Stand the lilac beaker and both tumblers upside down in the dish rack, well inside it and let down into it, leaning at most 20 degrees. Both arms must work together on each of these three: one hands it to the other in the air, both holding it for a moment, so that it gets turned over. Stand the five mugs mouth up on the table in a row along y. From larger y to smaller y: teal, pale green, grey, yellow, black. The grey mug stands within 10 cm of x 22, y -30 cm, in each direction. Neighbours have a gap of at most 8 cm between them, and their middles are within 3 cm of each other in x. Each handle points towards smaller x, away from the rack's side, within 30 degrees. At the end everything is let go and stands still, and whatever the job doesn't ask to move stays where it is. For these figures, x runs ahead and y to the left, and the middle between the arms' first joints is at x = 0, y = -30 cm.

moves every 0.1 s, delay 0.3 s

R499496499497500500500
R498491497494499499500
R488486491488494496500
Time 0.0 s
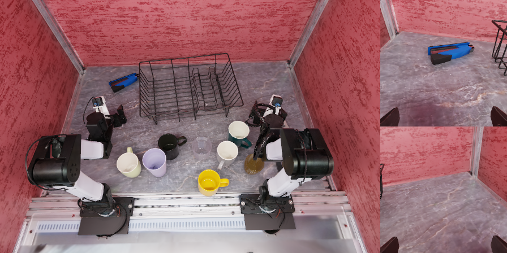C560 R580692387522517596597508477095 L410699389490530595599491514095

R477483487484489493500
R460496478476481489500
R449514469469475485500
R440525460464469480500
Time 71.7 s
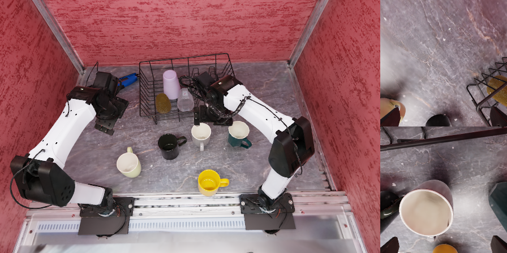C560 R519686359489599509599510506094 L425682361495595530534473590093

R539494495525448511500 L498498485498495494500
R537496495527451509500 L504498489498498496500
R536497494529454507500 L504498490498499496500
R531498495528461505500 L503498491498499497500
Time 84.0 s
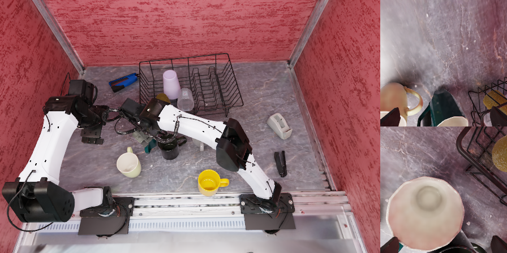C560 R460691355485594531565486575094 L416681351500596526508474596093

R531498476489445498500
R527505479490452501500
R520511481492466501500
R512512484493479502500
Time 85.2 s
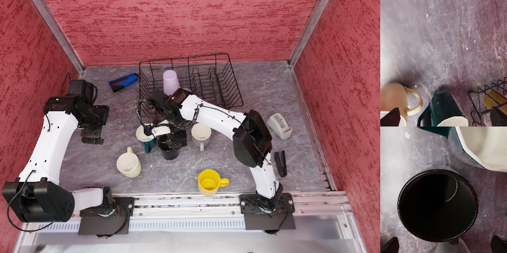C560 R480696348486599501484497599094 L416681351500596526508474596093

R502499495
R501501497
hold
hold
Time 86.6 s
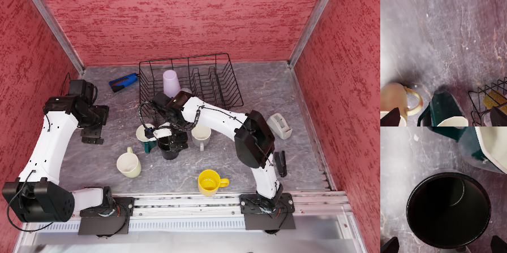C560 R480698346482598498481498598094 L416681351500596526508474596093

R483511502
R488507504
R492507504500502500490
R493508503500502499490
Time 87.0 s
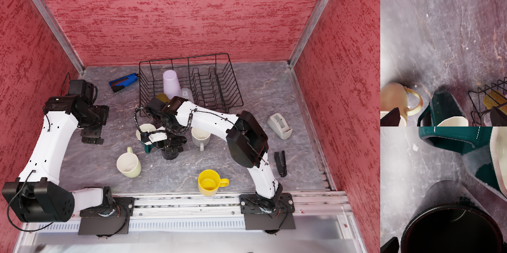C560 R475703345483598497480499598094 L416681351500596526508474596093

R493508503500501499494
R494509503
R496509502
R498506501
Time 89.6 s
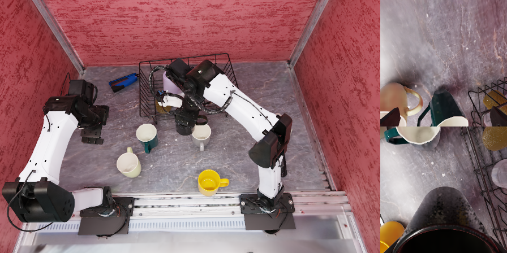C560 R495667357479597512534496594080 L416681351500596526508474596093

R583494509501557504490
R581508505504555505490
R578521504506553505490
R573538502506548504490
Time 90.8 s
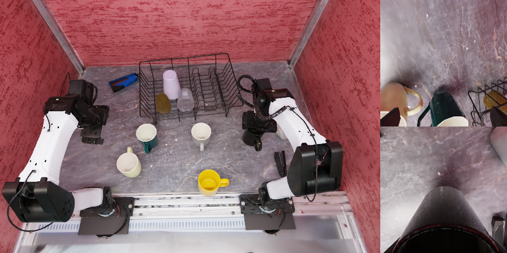C560 R563696359503599514599499485080 L416681351500596526508474596093

R503511503
R504508502501501500490
R503507501
R503505500
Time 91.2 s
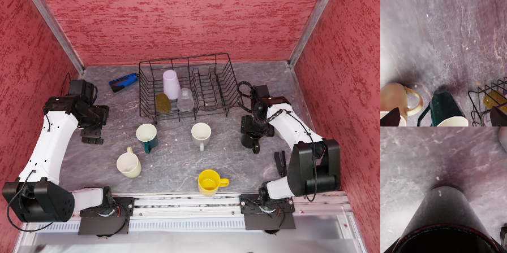C560 R563703359503599516599500484080 L416681351500596526508474596093

R503503500
R503502500
R503502500
R503502500
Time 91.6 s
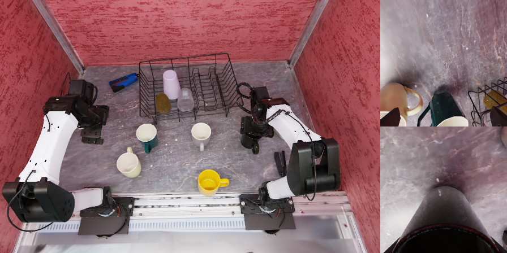C560 R563705360503599517599500484080 L416681351500596526508474596093

R503501500
R503500500
R502500500
hold
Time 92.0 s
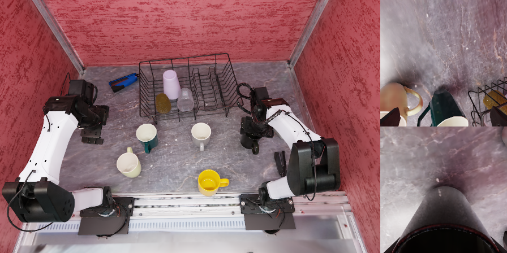C560 R563705359503599517599500484080 L416681351500596526508474596093

hold
R501500500500500500515
R501500500500500500515
R501500500500500500512
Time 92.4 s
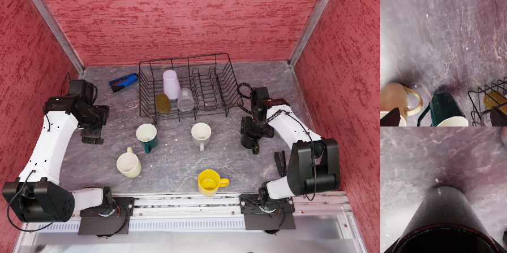C560 R563705360503599517599500483080 L416681351500596526508474596093

R500501498
R500501497
R500501497
R500490494497499499500
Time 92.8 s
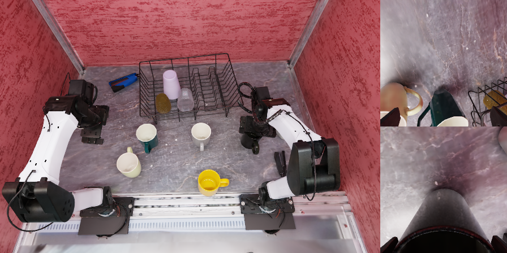C560 R564705360503598518598500482094 L416681351500596526508474596093

R500479491496499499500
R495463487496491499500
R489451485498484499500
R479458477498470500500
R470471469498460500500
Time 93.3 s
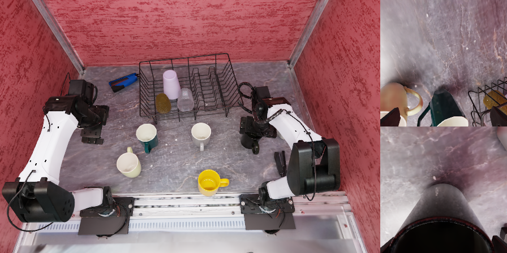C560 R564703359503599515599499483094 L416681351500596526508474596093

R462487459496450499500
R458494456495445500500
R454500452495441500500
R454502450495439500500
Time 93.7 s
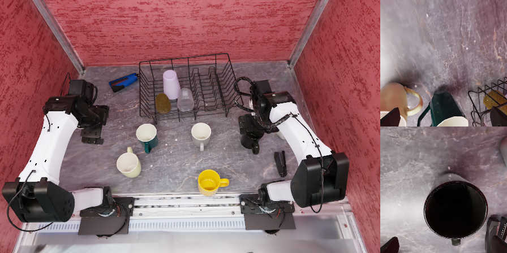C560 R558691354501598518599497510094 L416681351500596526508474596093

R452502449496437500500
R452501449497437501500
R452501449497437501500
R453501448497438501500
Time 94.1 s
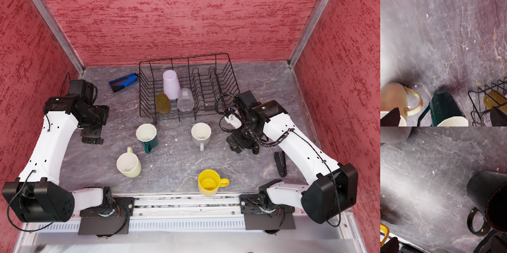C560 R543689340493599514576496565094 L416681351500596526508474596093

R454501449497439501500
R455501449497440501500
R457500453497443501500
R456497457497446503500
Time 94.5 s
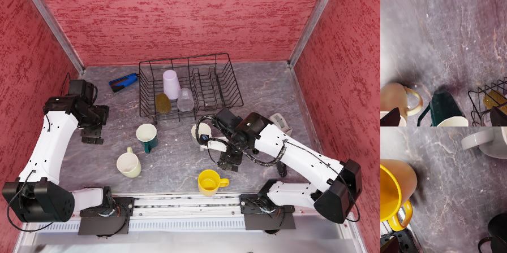C560 R527689324486599507520495598094 L416681351500596526508474596093

R459496464497453505500
R462497468497460505500
R474504476497472503500
R483509481497482501500
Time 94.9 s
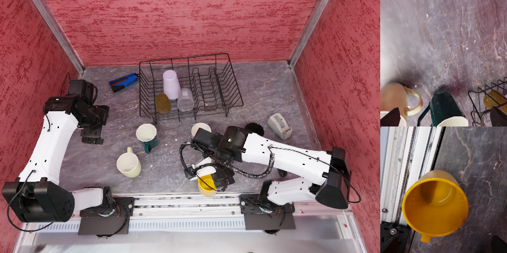C560 R515691309486599497462497593094 L416681351500596526508474596093

R490507488497490501500
R495505490496494500500
R498505492496496499500
R499505491496497499500
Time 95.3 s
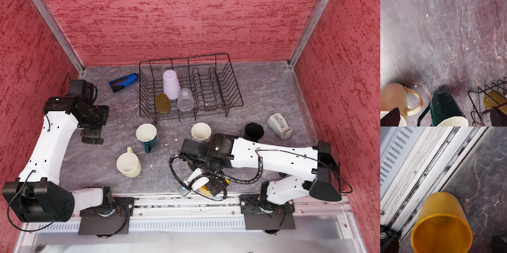C560 R508692302485599494438496579094 L416681351500596526508474596093

R500505491496498499500
R501504491495498498500
R500503493496498498500
R500502495497499499500
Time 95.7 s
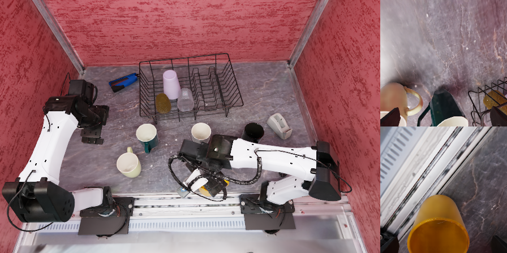C560 R507692302484599494437495577094 L416681351500596526508474596093

R501500496
R501498498
R502498499
R502499500
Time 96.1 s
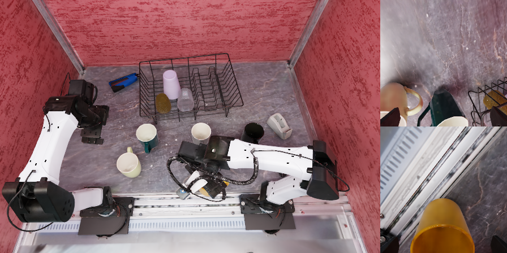C560 R507694301486598490435498576094 L416681351500596526508474596093

hold
hold
hold
hold
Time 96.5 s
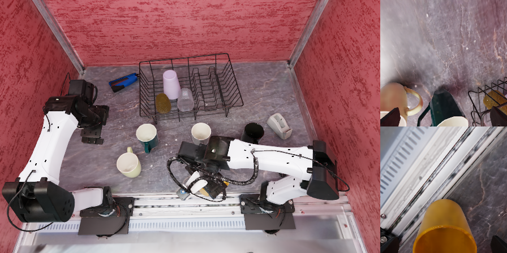C560 R507694300486598489435499576094 L416681351500596526508474596093

hold
hold
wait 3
R499507501
R497515502501500501500
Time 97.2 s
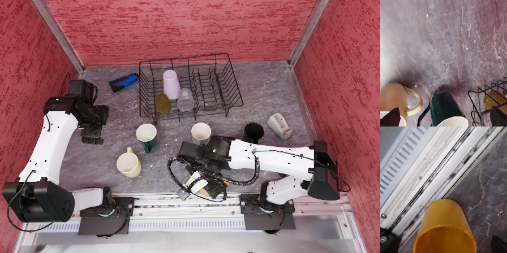C560 R507693300485598490435498576094 L416681351500596526508474596093

R499524505
R499528508501499503500
R502523512502499503500
R505517515502498503500
R505508514501499503500
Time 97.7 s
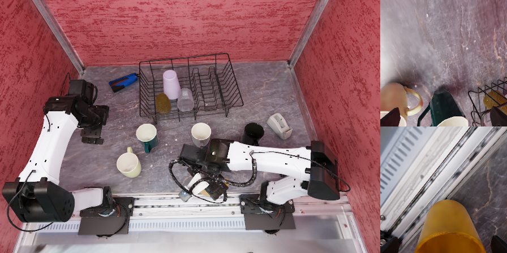C560 R509699300488599489435501576094 L416681351500596526508474596093

R506503513
R501500508
R499500504
R497500501500499502490
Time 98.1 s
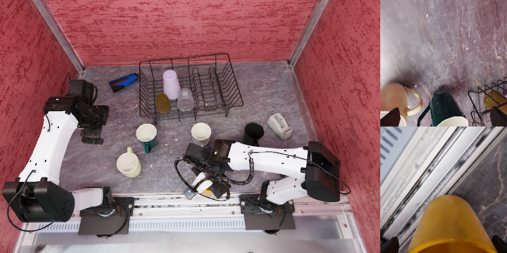C560 R512705303488599489436500577094 L416681351500596526508474596093

R497500501500499501490
R497500501500500501495
R498500501
R498500501
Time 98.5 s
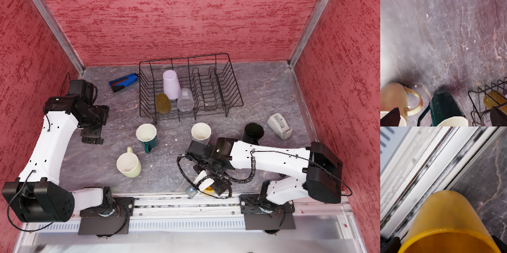C560 R513704304487599490435499576088 L416681351500596526508474596093

R498500501
R498500501500500501481
R499500501500500501481
R499500500500500500485
R499500500500500500485
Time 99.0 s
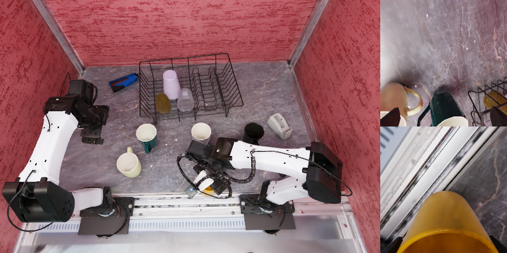C560 R513704305486599490435499576083 L416681351500596526508474596093

R499500500500500500485
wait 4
R503493505500505500490 L508503490497504500500
R506485510500510499490 L515507481495509500500
R513480526500524499490 L527512464491517500500
R517475539500537500490 L537518449487523501500
R520478553501549502490 L542520440485527502500
R522482559502554502490 L543521438485528503500
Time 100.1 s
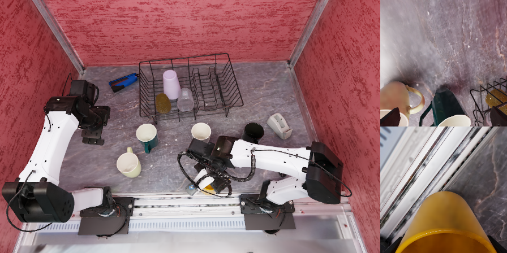C560 R514704307487599490439500579081 L418681349501597525511475596093

R524486562503558501490 L541521441486526504500
R525488565503559501490 L539521444487524505500
R524489567503559501490 L527521457490518505500
R524490569504559501490 L516521468492513505500
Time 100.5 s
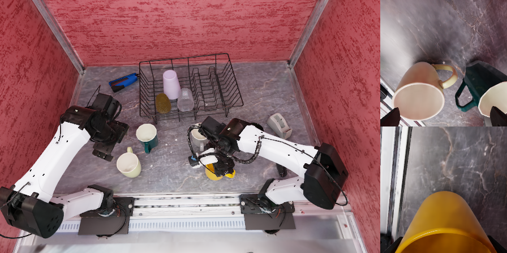C560 R520700323483598496483502599081 L434686333505599512541487590093

R521492566505554501490 L505516481495505504500
R519493564506549501490 L501510489497502503500
R513501550506536501490 L499506494
R509508539506526501490 L498505495
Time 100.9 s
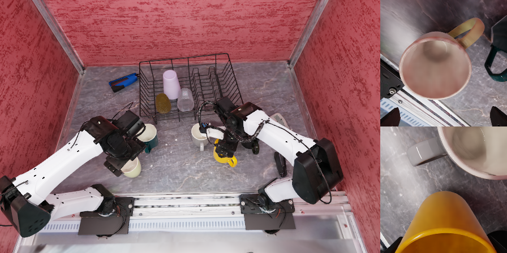C560 R529700343485599504542502591081 L444692321503600503561496579093

R505508523505515500490 L498505495
R503507513504508500490 L498505495
R503506507503505499490 L497505496
R504505504502503499490 L498503498
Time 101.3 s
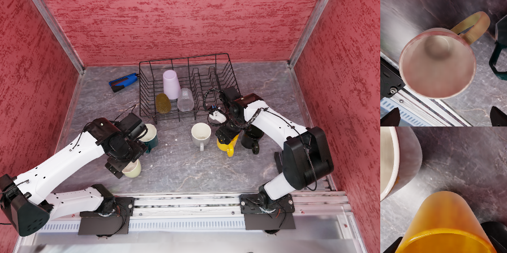C560 R534703356488599510570501571081 L445692320503600502562497579093

R504502506502503499490 L498502499
R503501506502503499490
R503501506502503499490
R503501506502503499490
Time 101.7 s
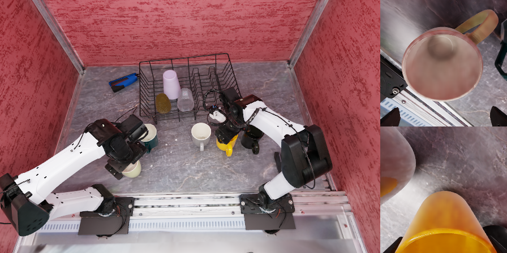C560 R534704357488599511572501569081 L444693319501600501562498578093

R503501506502503499490
R503501505502503499490
R503502505502502498490
R503501503
R502501501
R502501501
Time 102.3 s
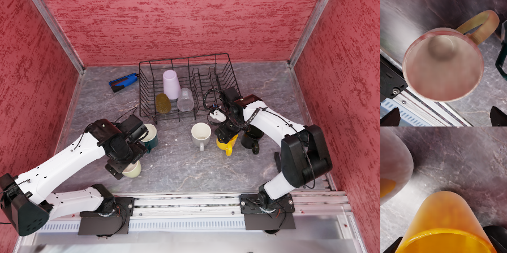C560 R534704358488599512573501568081 L444694319501600501562499578093

R502501501501500499514 L501507501
R502501501501500499514 L502514502501500499500
R503491497499499498512 L499523506501501499500
R503481491496499498500 L497527512502502498500
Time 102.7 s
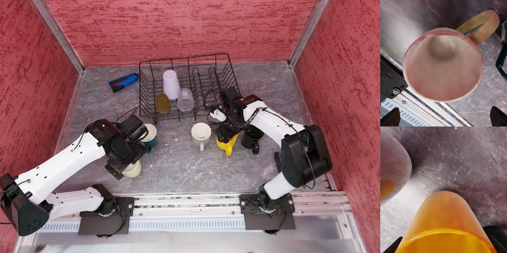C560 R534704358488598512574501567082 L444694319501600501562499578093

R512461481495498498500 L492523517503503498500
R520444474495497499500 L488517520503503498500
R531439467496497500500 L488509518502502498500
R537440462497496501500 L489504515502501499500
